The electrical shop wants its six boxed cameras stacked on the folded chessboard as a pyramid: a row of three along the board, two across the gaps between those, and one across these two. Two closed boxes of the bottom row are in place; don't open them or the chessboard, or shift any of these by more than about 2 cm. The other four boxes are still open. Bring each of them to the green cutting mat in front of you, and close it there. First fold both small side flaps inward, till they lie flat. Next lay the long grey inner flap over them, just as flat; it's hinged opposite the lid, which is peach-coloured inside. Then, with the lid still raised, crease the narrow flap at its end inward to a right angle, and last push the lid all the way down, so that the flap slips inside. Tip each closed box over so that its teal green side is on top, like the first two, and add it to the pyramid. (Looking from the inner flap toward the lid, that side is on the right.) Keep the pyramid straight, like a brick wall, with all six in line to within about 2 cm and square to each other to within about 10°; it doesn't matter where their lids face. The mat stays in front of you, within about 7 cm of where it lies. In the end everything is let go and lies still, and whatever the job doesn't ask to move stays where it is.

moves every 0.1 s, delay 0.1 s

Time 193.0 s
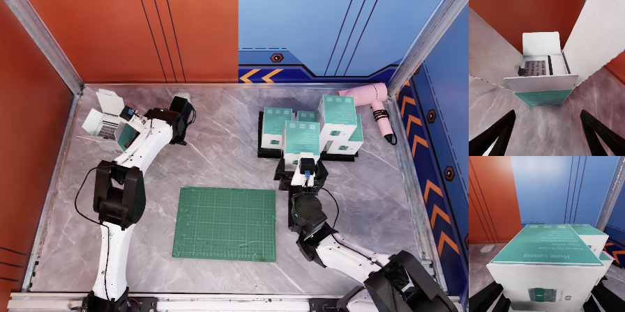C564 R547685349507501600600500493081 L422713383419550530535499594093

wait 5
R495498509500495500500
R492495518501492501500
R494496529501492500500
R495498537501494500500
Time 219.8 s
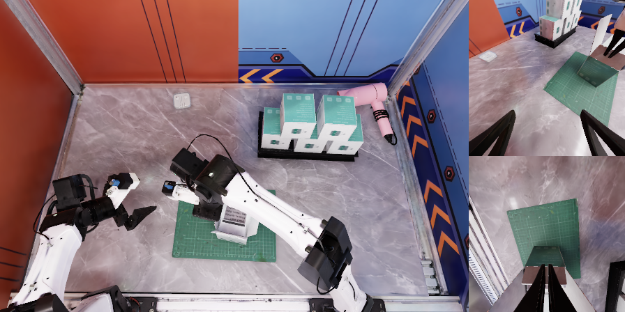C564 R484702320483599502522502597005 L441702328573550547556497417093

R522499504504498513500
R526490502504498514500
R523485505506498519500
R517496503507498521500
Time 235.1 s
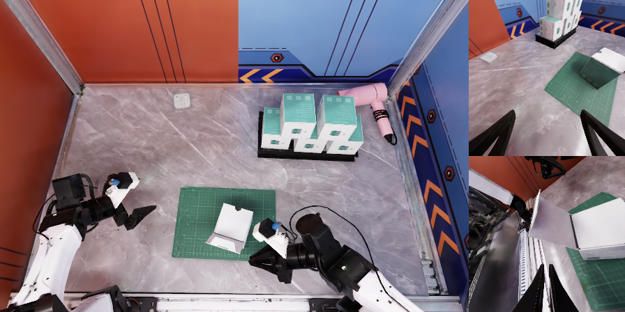C564 R512703285412548498525548584008 L441702328573550547556498417093

R499505495508499498500
R499504494507498498500
R499503495506498499500
R498503495506498499500
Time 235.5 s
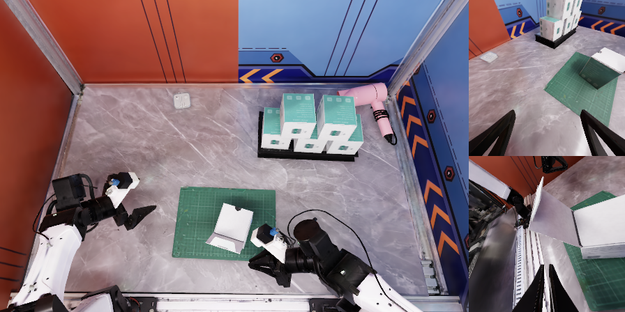C564 R511706283413550498524545586008 L441702328573550547556498417093

R499503494506498499500
R498501495506498499500
R499499498506499499500
R499498500505500500500
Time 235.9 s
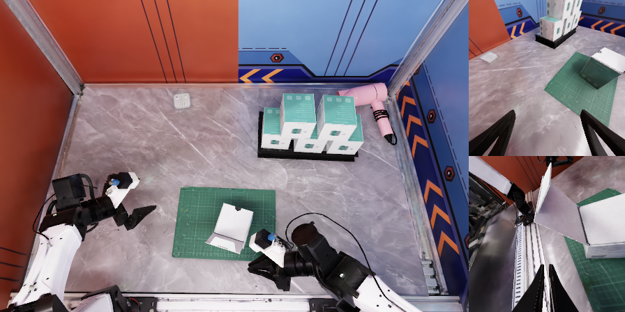C564 R511707281414551497522543587008 L441702328573550547556498417093

R500498501504500500500
R500498501504500500500
R500498501504500500500
R500498501504500500500
R500498500503500500500
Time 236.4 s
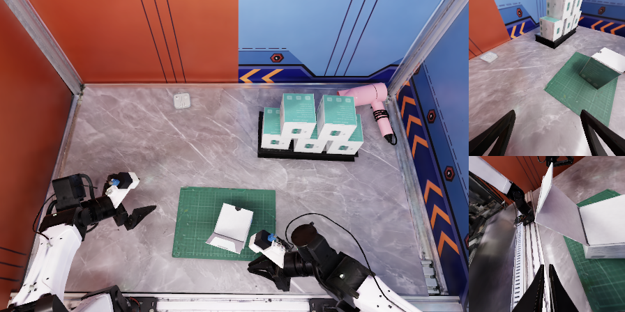C564 R511707281414551498522542588008 L441702328573550547556498417093

hold
hold
hold
hold
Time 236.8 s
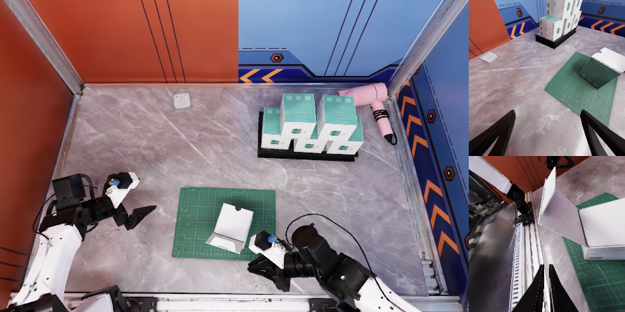C564 R511706282414551499522540589008 L441702328573550547556498417093

hold
hold
R493490503500506502500
R486479507501513504500
R474480510501511504500
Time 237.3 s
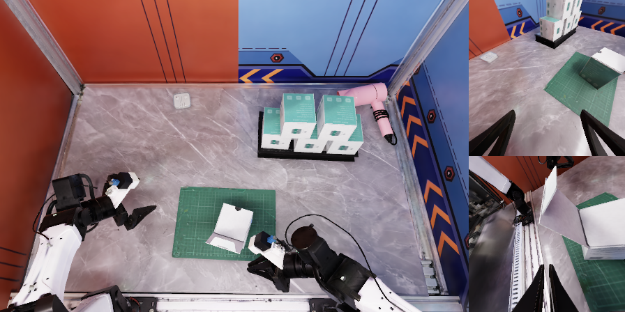C564 R510706280414551500524539589008 L441702328573550547556498417093

R466483516500508504500
R469498514499502498500
R474512507498497492500
R491503515501494487500
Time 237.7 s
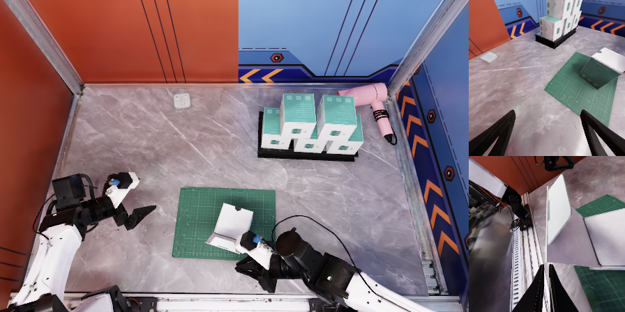C564 R502709282417556500528540587008 L441702328573550547556498417093

R503489529504492484500
R509483541506494483500
R512490541505494482500
R513502526502494483500
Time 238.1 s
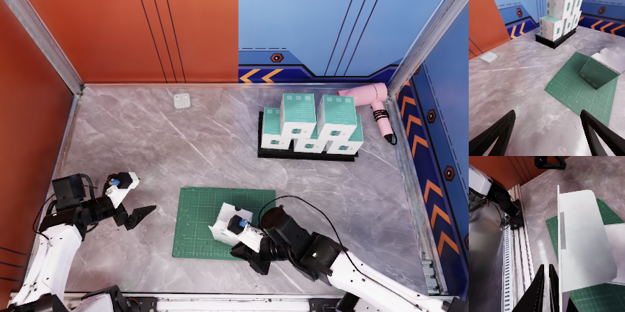C564 R501702295425566503530530591008 L441702328573550547556498417093

R514503521500495484500
R514497521500496485500
R512490530503498486500
R512487537505499486500
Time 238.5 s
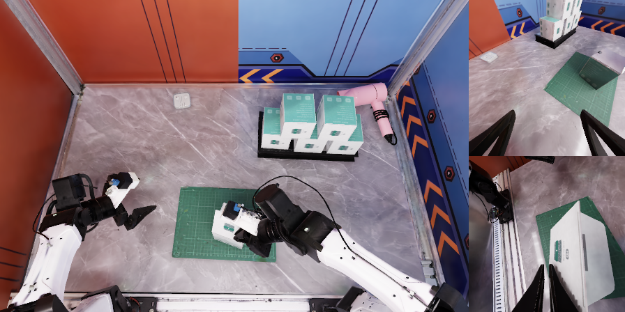C564 R503700303435576502529523593008 L441702328573550547556498417093

R510504534506499482500
R507520529506498478500
R504532522503498476500
R503533519502498476500
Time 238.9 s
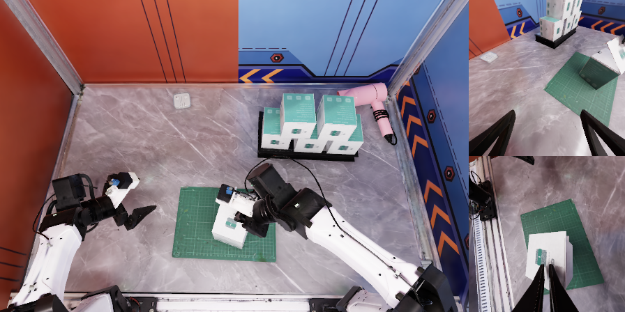C564 R504702313448585507531512594008 L441702328573550547556498417093

R501523514502498481500
R501516512502499486500
R505511511500501491500
R507510513498503494500
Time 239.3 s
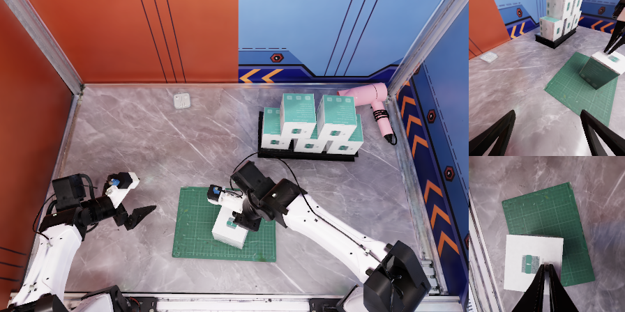C564 R503708317461592508530505595008 L441702328573550547556498417093

R505507507498502496500
R503506501498500497500
R508504493495502490509
R512502487492503483509
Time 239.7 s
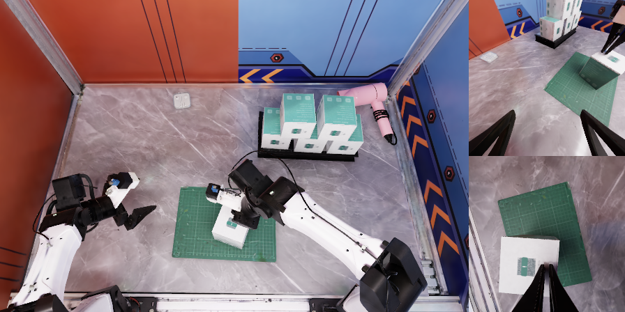C564 R503708318462592508530504595011 L441702328573550547556498417093

R517500483491505478519
R521498479490505475514
R520498479490505475540
R516498482489504474533
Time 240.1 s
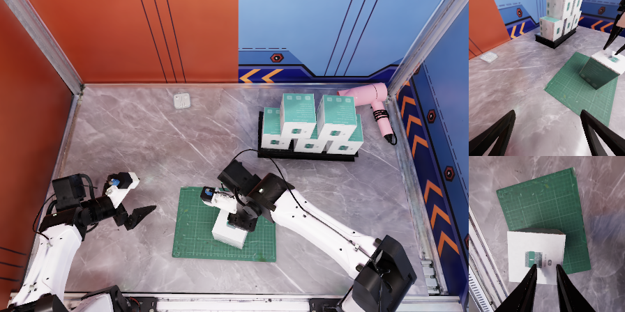C564 R504705314478598504531503595043 L441702328573550547556498417093

R508499487492503480540
R506501491494503485533
R506501493495502490522
R504500496496502492506
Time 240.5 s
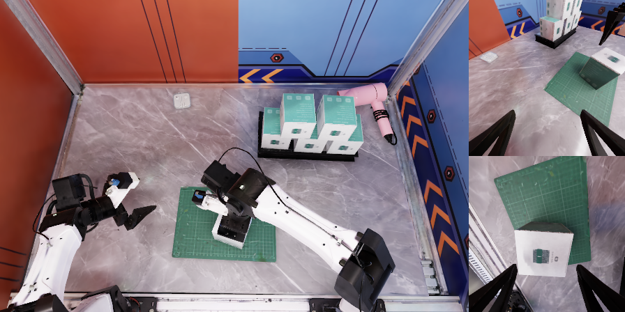C564 R503704312490599500530503595092 L441702328573550547556498417093

R500500498497502494500
R498501498497501494500
R498502498497501495500
R499502498497501495500
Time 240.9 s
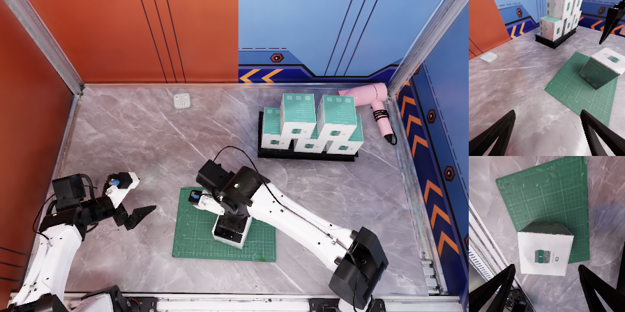C564 R500703313491600501529502596092 L441702328573550547556498417093

R502503497497502495500
R504503497497502495500
R505504497497502495500
R505504498497503496500
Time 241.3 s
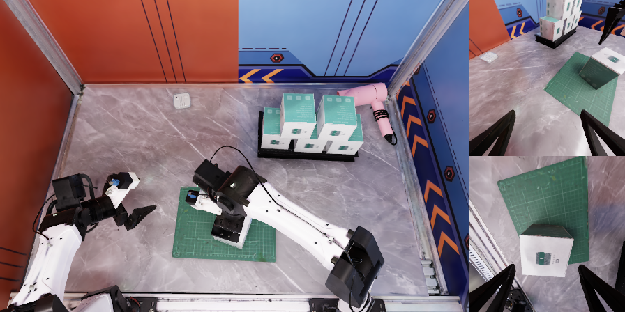C564 R500702313492600501529502596092 L441702328573550547556498417093

R505504498497503496500
R505504498497503496500
R504504498497502496500
R503502499498502497500
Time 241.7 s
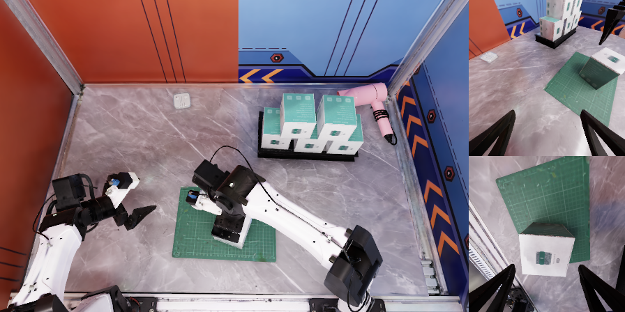C564 R500703313494600499530503595092 L441702328573550547556498417093

R502501499
hold
hold
hold
